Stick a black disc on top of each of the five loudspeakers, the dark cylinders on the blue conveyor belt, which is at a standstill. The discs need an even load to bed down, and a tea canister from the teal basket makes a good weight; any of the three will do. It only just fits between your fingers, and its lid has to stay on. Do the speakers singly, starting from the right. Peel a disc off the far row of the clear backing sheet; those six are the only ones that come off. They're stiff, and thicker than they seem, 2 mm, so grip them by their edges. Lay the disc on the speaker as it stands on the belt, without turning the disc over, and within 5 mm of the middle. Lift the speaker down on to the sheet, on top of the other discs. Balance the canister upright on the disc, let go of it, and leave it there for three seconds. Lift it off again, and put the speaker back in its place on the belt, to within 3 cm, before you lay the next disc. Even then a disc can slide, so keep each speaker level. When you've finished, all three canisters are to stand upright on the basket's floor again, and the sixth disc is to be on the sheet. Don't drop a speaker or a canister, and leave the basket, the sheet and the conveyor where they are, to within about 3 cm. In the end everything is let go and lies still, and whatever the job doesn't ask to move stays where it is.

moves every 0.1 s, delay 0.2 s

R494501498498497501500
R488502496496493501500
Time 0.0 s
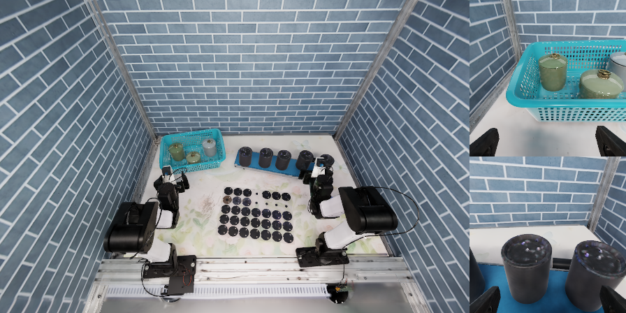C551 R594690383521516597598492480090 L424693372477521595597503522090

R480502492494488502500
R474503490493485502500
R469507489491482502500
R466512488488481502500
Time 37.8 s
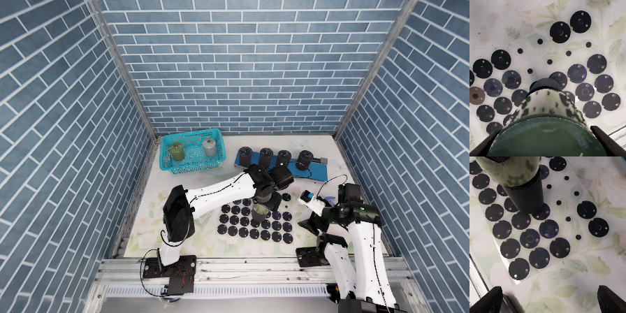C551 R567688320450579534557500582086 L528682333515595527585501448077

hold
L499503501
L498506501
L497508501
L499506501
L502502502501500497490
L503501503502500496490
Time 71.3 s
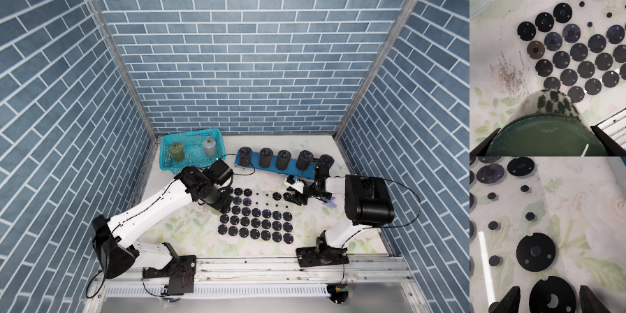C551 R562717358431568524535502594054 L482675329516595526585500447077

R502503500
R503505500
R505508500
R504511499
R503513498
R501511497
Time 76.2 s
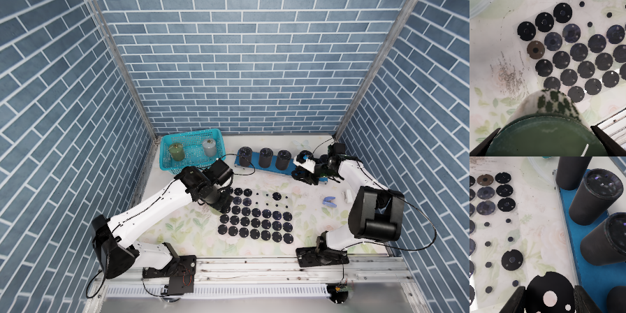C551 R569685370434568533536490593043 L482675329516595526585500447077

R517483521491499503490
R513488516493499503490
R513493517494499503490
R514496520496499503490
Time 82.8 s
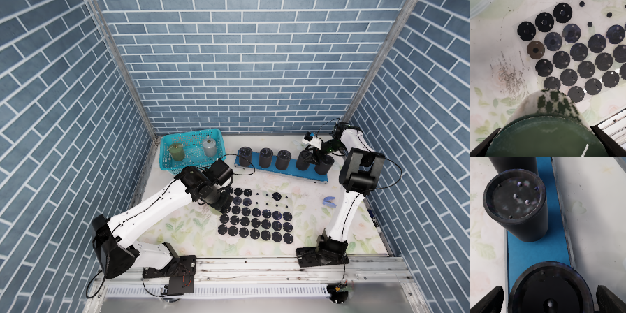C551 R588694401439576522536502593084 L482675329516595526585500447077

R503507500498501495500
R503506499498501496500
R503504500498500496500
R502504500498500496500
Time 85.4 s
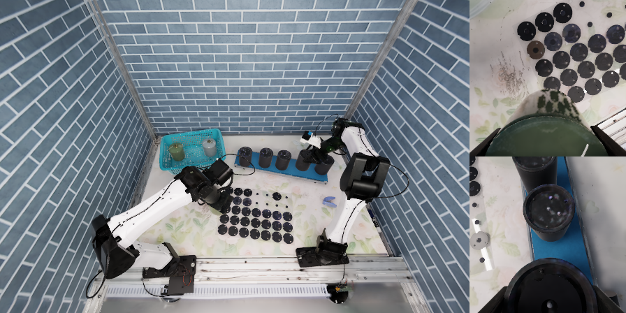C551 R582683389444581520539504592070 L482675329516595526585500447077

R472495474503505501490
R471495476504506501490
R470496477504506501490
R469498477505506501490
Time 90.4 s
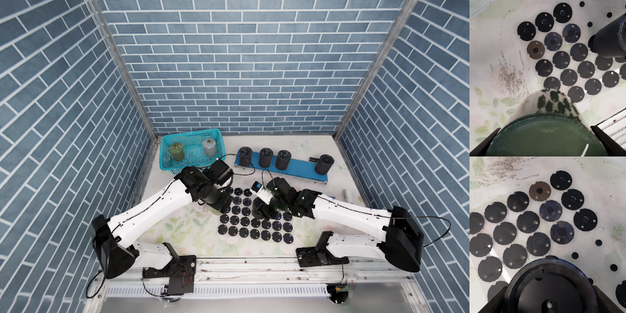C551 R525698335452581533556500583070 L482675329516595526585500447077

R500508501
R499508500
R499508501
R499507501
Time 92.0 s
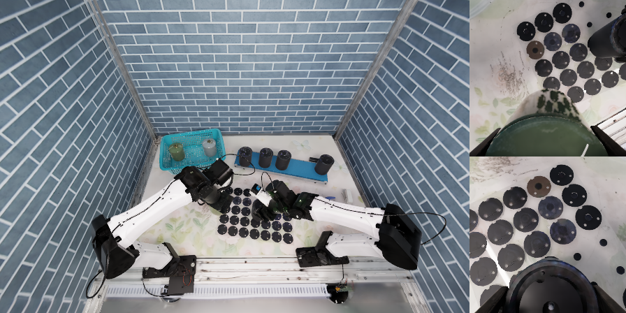C551 R524701336450580534556500583086 L482675329516595526585500447077

R504504497
R504504497
R504493497
R504482497
R504467498
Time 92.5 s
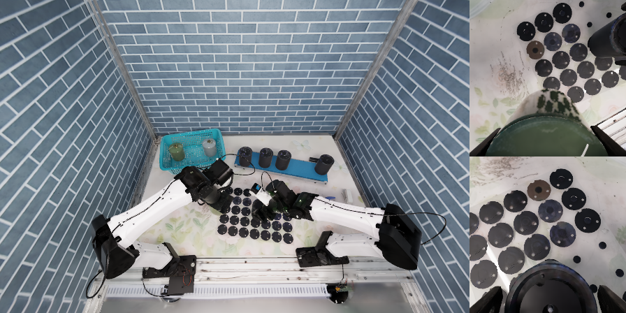C551 R525701335451580534556500583086 L482675329516595526585500447077

R502455500
R516462495
R532477489
R535491487497500497500
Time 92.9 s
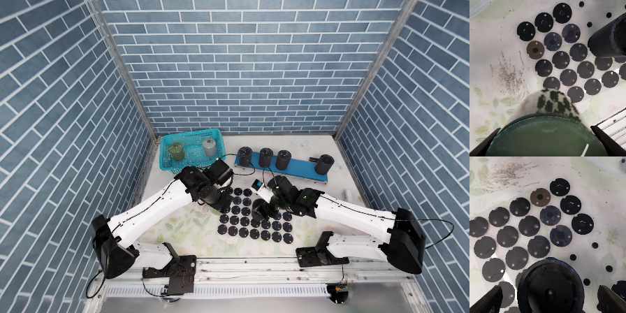C551 R525689335449579535557500582086 L482675329516595526585500447077

R537500484497499496500
R539509480496497496500
R543512479495497496500
R543510478496496497500 L509500501
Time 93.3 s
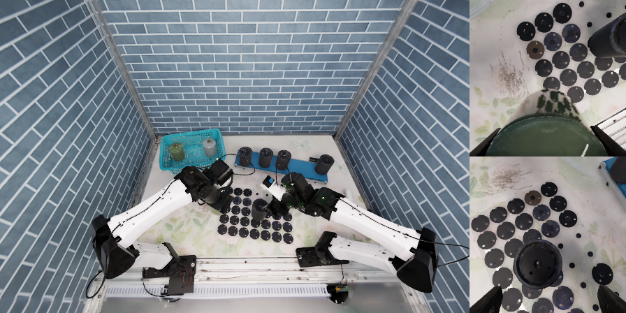C551 R537685333450578538559499581086 L482675329516595526585500447077

R540508477496495497500 L518500502
R530509478495493497500 L520500503
R526509478495493497500 L531498505
R523509479495492498500 L538496507502498498490
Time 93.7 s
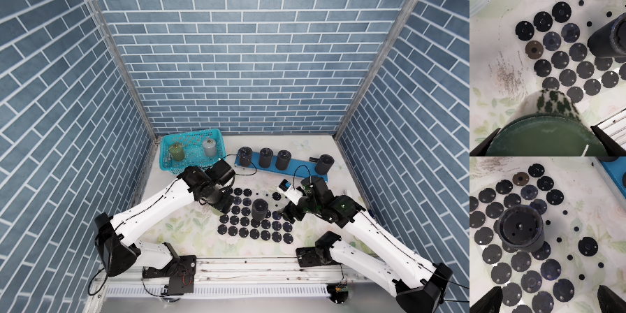C551 R552685330452577541562497578086 L485676329515596524585500447077

R521508480495493499500 L541495508503498498490
R518507480496492500500 L543496509503498498490
R514506479496491501500 L543496509503497499490
R513504480496491501500 L545496510503497499490
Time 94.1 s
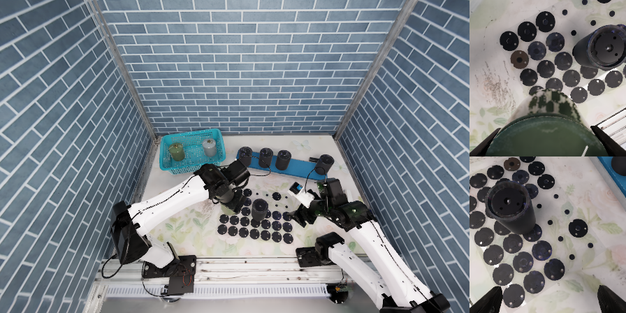C551 R561687327454579540563497578086 L497676330516596524584500446077

R508503481497490502500 L546497509502497499490
R504501483497490503500 L544498508502497499490
R501499485498490503500 L539498506
R498498487498491503500 L527499503
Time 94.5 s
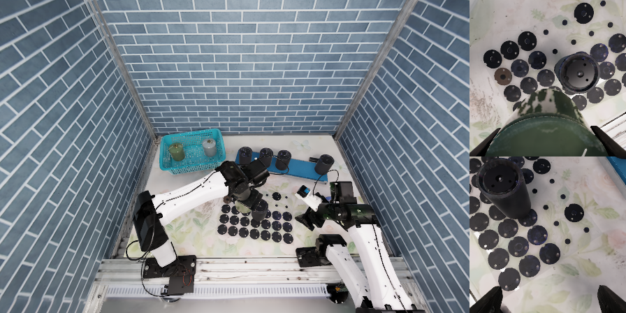C551 R567688325455580539563497578086 L513676333517595525584499446077

R494496490499492503500 L520503502
R492494492499493504500 L515506502501498502490
R492494494499495504500 L514508502501498502490
R493494495499497504500 L513507502
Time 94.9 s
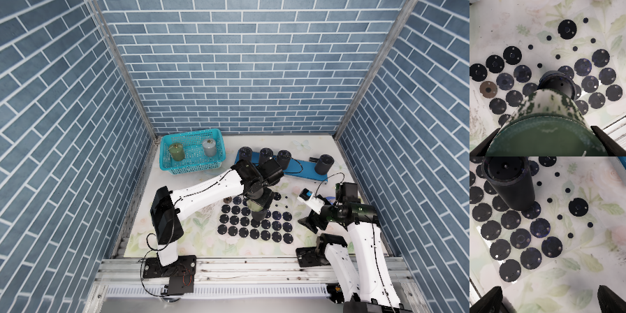C551 R568689323454581536559497581086 L522677334518595526585499447077

R494494496498498504500 L513505502
R495495497499498503500 L511501502
R497496498 L508502502
R498498499 L505504502
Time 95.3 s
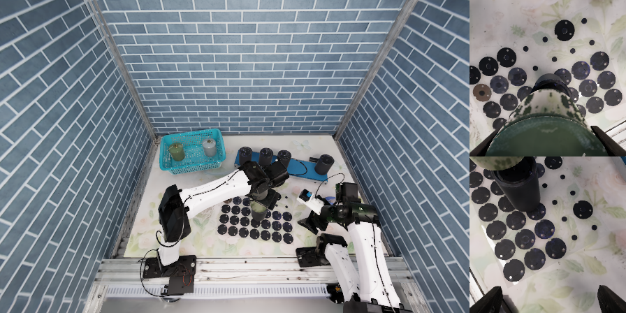C551 R567688322451580535557499582086 L525679334516595525585499448077

L505507502
L505510502
L504511501
L502511500
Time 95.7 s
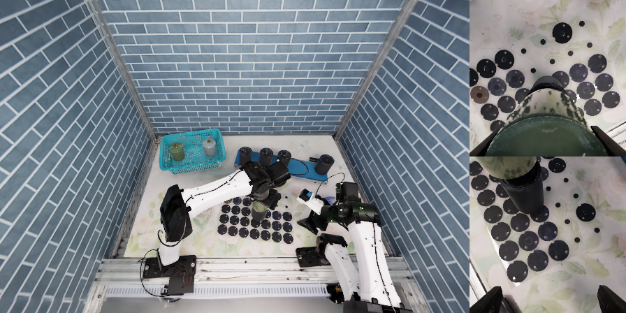C551 R566688321450580534556500583086 L526679335518595526585498448077

L501509500
L501507500
L500507499
L500507499
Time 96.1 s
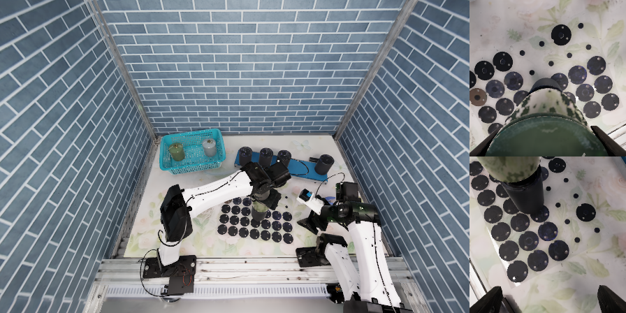C551 R566688321450580534556500583086 L527680335518595526585498448077

L499505500
L499502501
hold
hold
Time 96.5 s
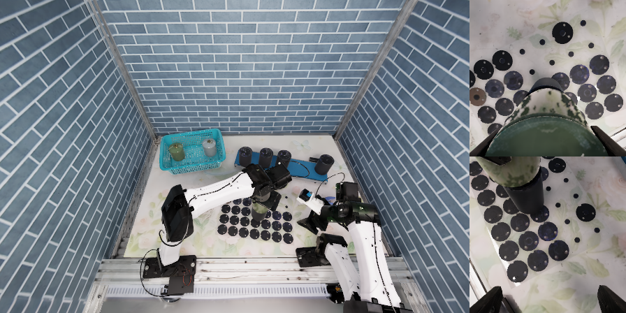C551 R566688321450580534556500583086 L527682334516595527585500448077

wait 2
L499502500
L499505501
L499507501
L499504501
L501504501
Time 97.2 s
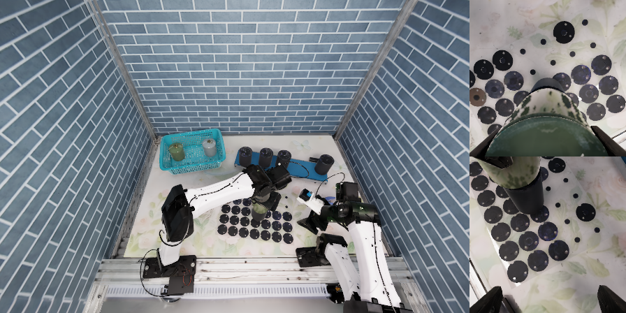C551 R566688321450580534557500582086 L526684334515595527586501448077

L501504501
L501502501
hold
hold
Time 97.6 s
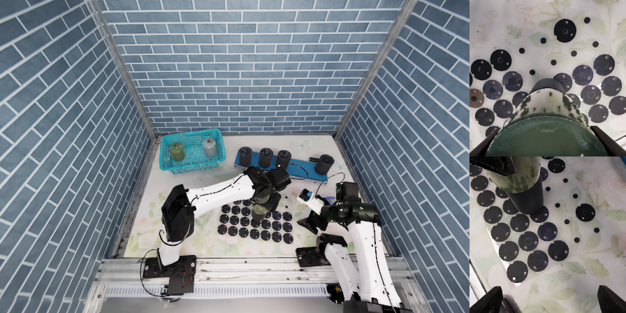C551 R566688321450580534557500582086 L527686335516595527586501448077

L498500499
L498500499
L498500499
L498500498
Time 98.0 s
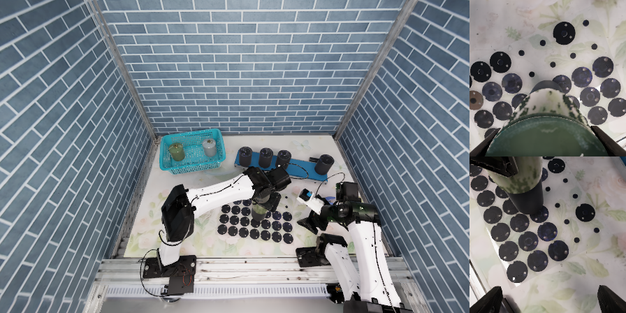C551 R566688322450580534557500582086 L527686335516595528586501448077

L499500498
L499500498
L499500498
L499500498
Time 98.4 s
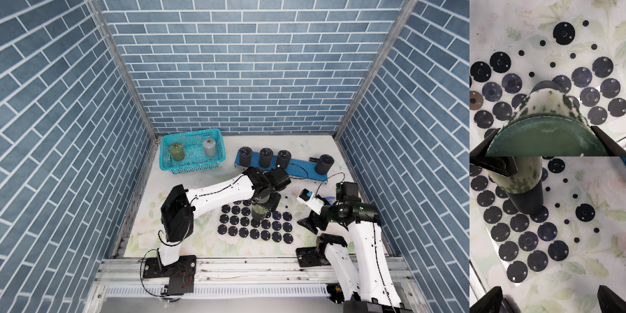C551 R567688322450580534557500582086 L527686335516595528586500448077

L499500498
L499500499
L499500499499501501514
L499500498499501501513
L499500498499501501510
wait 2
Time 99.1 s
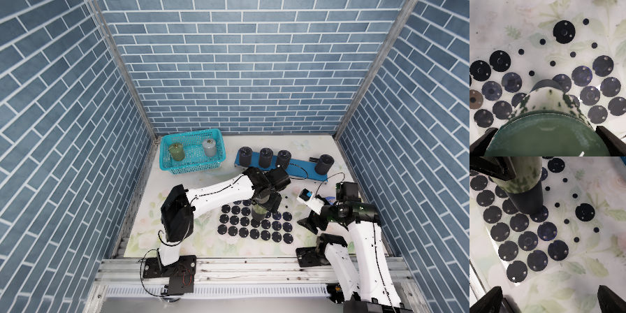C551 R567688322450580534557500582086 L527686334516595527585500448089

hold
L501499501
L502499501
L502499501
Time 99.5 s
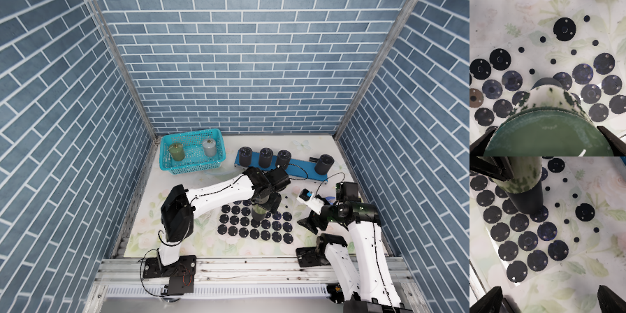C551 R567688322450580534557500582086 L526686334515595526585501448089

L502499501
L502499501
hold
hold
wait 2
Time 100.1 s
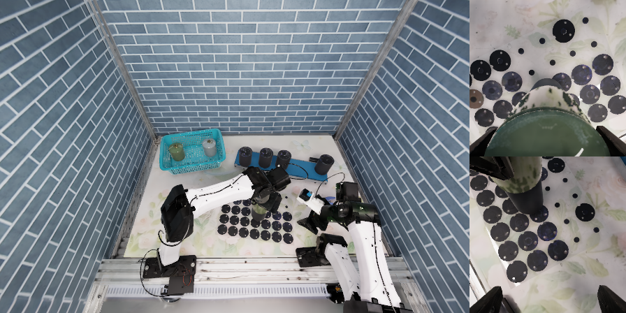C551 R567688322450580534557500582086 L527686334516595527585500448089

hold
hold
hold
hold
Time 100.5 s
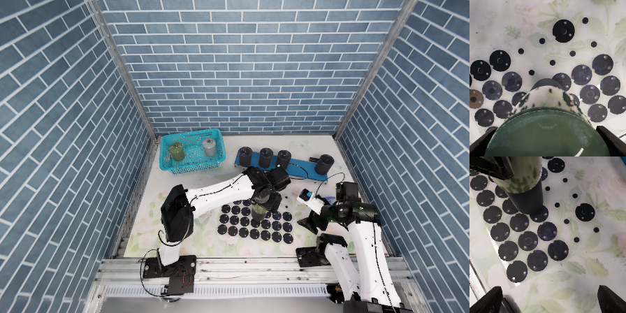C551 R567688322450580534557500582086 L527686334516595527585500448089

hold
hold
hold
hold
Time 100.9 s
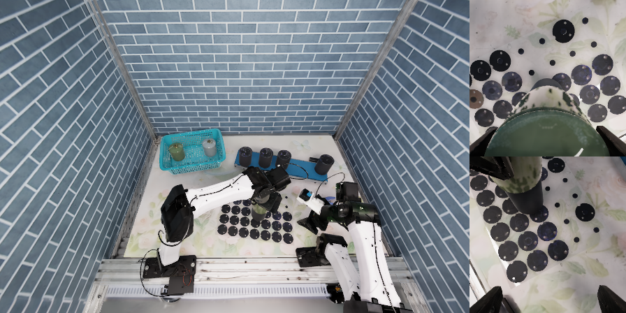C551 R567688322450580534557500582086 L527685334516595527585500448089

hold
hold
hold
hold
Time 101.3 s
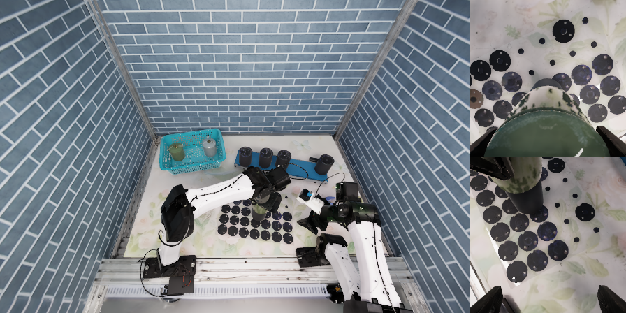C551 R567688322450580534557500582086 L527686334516595527585500447089

hold
hold
hold
hold
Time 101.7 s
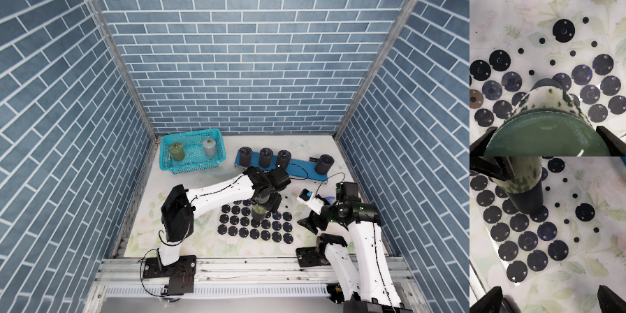C551 R567688322450580534557500582086 L527686334516595527585501447089

hold
hold
hold
hold
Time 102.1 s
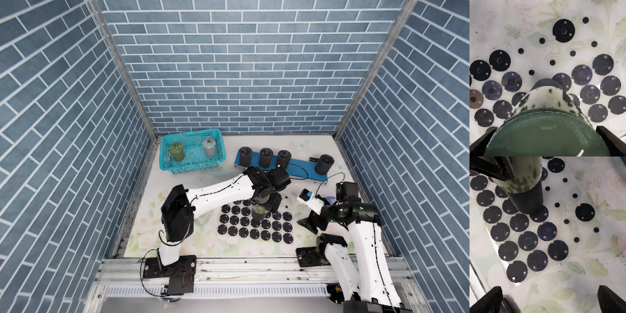C551 R567688322450580534557500582086 L527686334516595527585501447089

hold
hold
hold
hold
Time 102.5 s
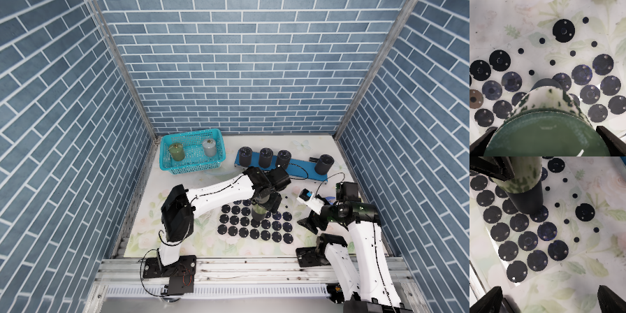C551 R567688322450580534557500582086 L527686334516595527585501447089

hold
hold
hold
hold
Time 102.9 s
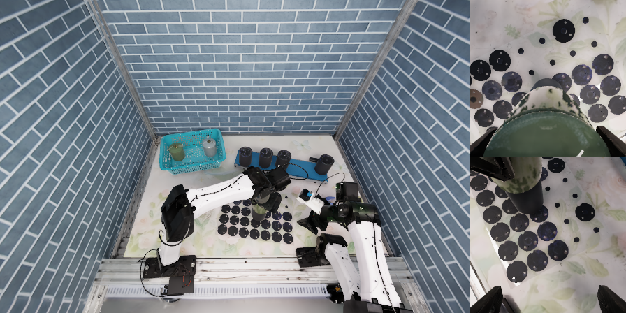C551 R567688322450580534557500582086 L527686334516595527585501447089

hold
L500500500500500500477
L500500500500500500477
L500500501500500500487
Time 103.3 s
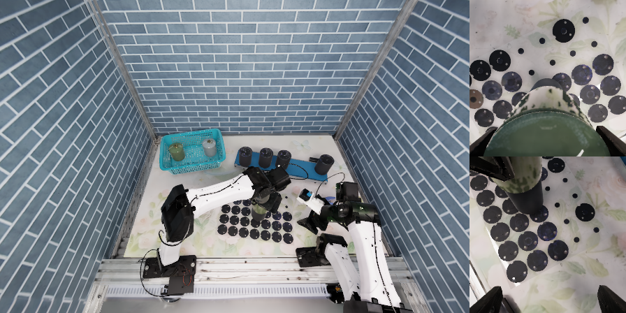C551 R567688322450580534557500582086 L527686334516595527585501447078

L500500500500500500489
L500500500500500500489
L500500500500500500489
L499492500501500498490
L499484500502500497490
L499472500
L499461500501500498490
L487457499501500499490
L474463496500500500490
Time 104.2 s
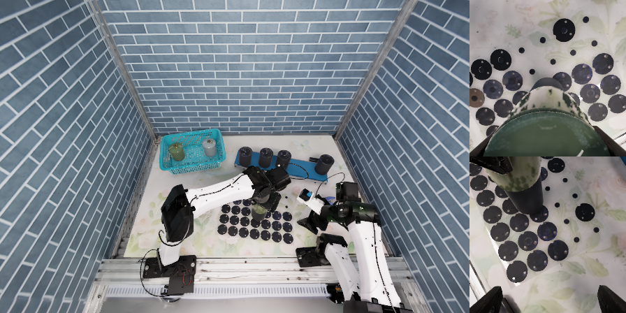C551 R567688322450580534557500582086 L527682334516595527585500448077

R495500502 L456480492499500503490
R490500503 L446484490
R486501505 L443485490
R491501507500504500500 L460484492501501497490
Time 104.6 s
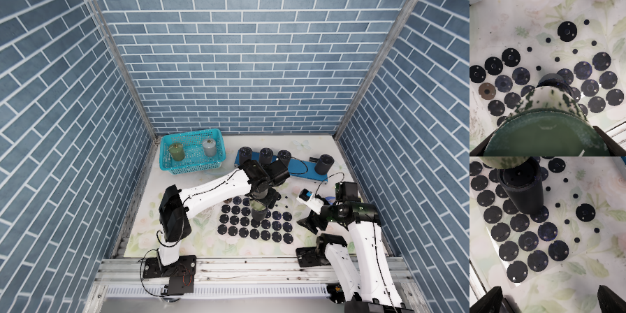C551 R565688321449580533554500584086 L519677334513596526586502448077

R491502509500506500500 L465486494502502496490
R490504511499507500500 L466490494502502495490
R485504511499505500500 L457494492501502496490
R490505510499506500500 L467491494502502495490
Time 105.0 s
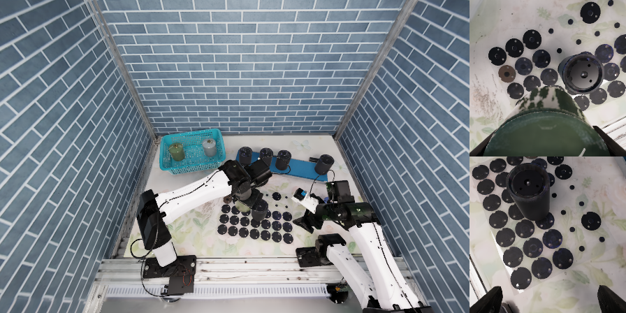C551 R560687322449580532552500585086 L505676332512596525586503449077

R485505514500507500500 L469489495503502494490
R479505516500507500500 L468492494503503495490
R479504515500505501500 L469494494502502496490
R474503520501507501500 L475493495502502496490
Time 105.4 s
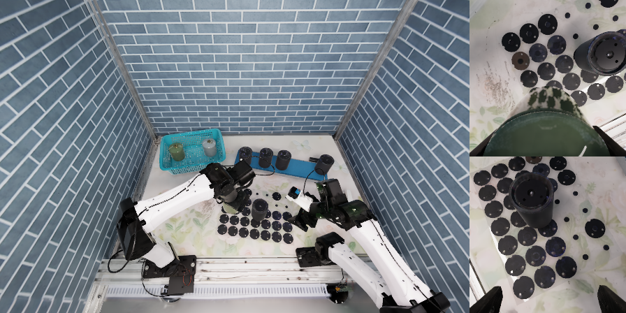C551 R554687323449580530551500586086 L493676330512596525586502449077

R469502523502508501500 L482493495502503496490
R471500519503506501500 L487496495501503497490
R469498523504507502500 L491495496501502497490
R466493526505508503500 L496495497502502496490
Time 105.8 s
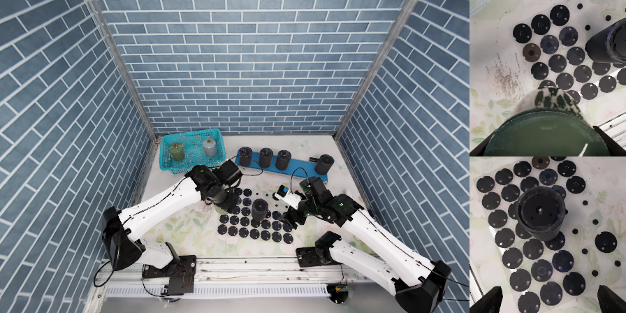C551 R545690325451583526550502586086 L486676329513596525586502449077

R461490525506506504500 L497494496502502496490
R470487522506506505500 L498495496502502496490
R475490520506506505500 L499493498502501496490
R478489518506505505500 L499494498502501496490
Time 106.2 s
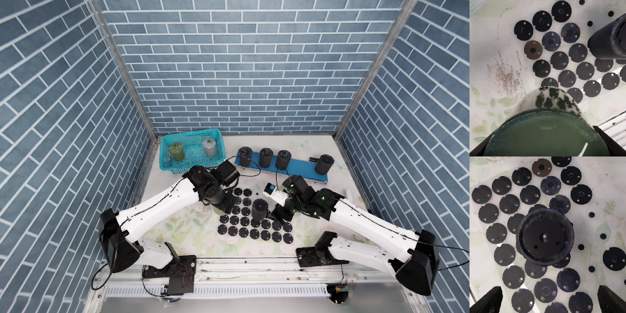C551 R536692330454585527553502585086 L485676329513596525586502448077

R476491516505503505500 L499494499502501497490
R478493515504503504500 L500496500
R481493513504503504500
R483492511505503504500
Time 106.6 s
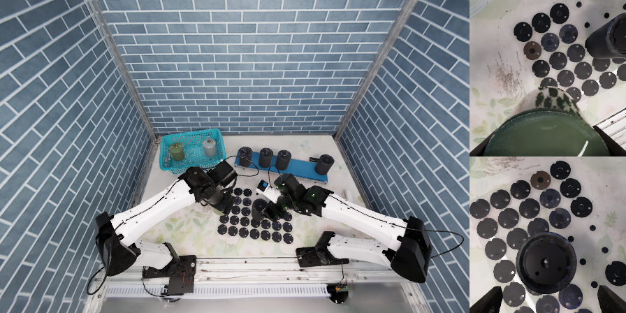C551 R531692333453584529555502584086 L485675328516595526585500447077

R486493510505502504500
R488496510504502504500
R489498509504502503500
R489500509503502503500
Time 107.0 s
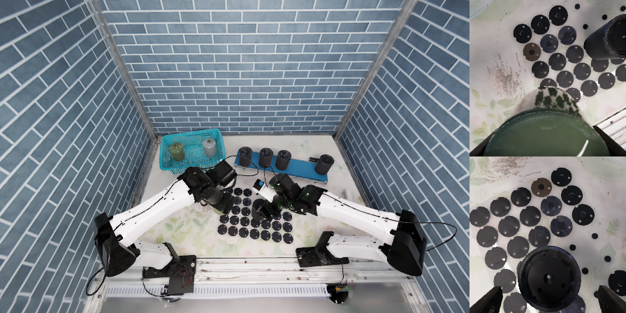C551 R527693334453583530555501583086 L485674328516595527585500447077

R491498507503502503500
R494497506503502503500
R495496505503501503500
R496496504503501502500
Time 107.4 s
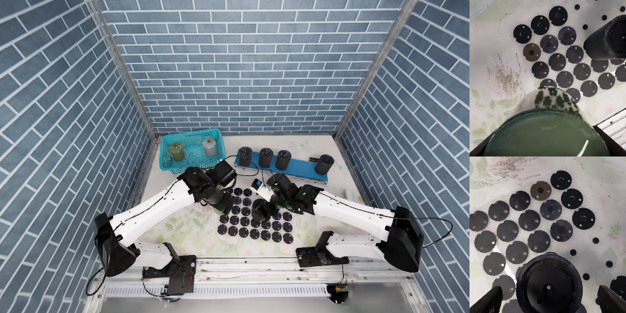C551 R526693335453583530556501583086 L485674328517595527585500447077

R496497504503501502500
R497497504503501502500
R497497503502501502500
R499499502
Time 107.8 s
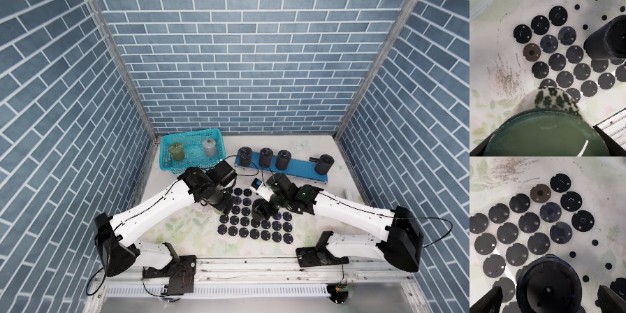C551 R525693336452582532556501583086 L485674328517595527585500447077

hold
hold
R501502499
R501502499
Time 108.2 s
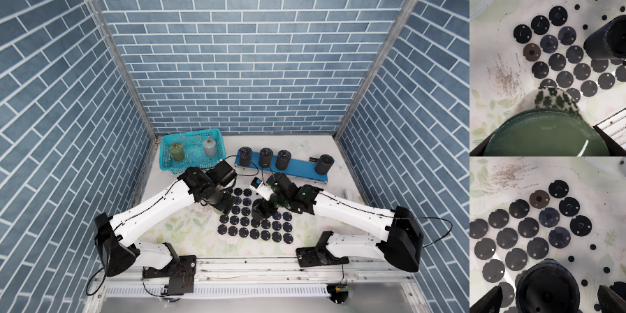C551 R524692337451580533556501583086 L485674328517595527585500447077

R501502499
hold
hold
hold
